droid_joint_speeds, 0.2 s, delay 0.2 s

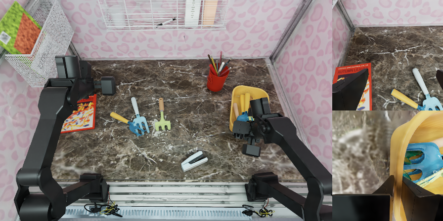R joints 6 61 39 -49 7 -71, 222 -305 80, 35 -9 -93, 91 -23 36, 4. L joints -1 69 73 -45 -1 0, 347 300 273, 76 0 -65, -1 -100 -2, 85. Camera -105 23 813, 52 2 -86, 0 -100 -2

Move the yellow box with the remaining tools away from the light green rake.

[-0.74, 0.69, 0.41, 0.25, -0.34, -0.80, 1.00, 0.00, 0.00, 0.00, 0.00, 0.00, 0.00, 0.01]
